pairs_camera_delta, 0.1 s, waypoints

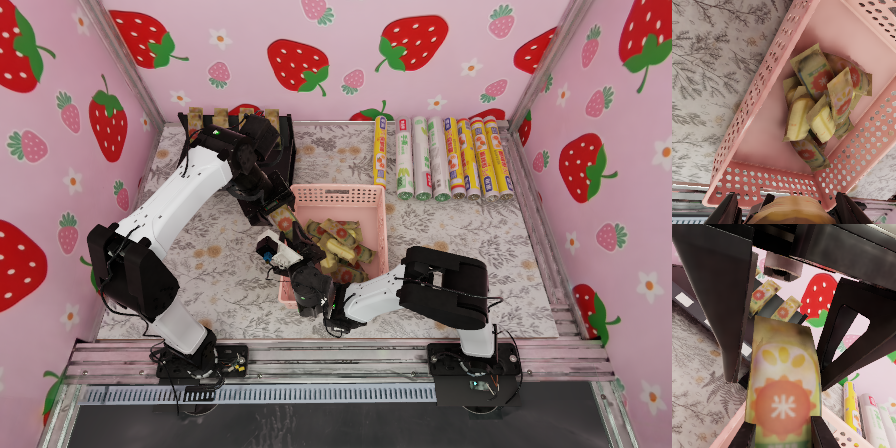R -101 14 821, -30 -81 50, 79 -50 -35, 31. L -125 -22 821, 30 46 84, 83 -55 0, 57. Camera 889, -1 -51 -86

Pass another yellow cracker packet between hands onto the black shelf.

R: position x=+0 y=+0 z=+1 rotation rx=-0.4 ry=-0.1 rz=+0.0 grip=-1 | L: position x=+3 y=+0 z=+0 rotation rx=+1.1 ry=+0.5 rz=-0.8 grip=-7
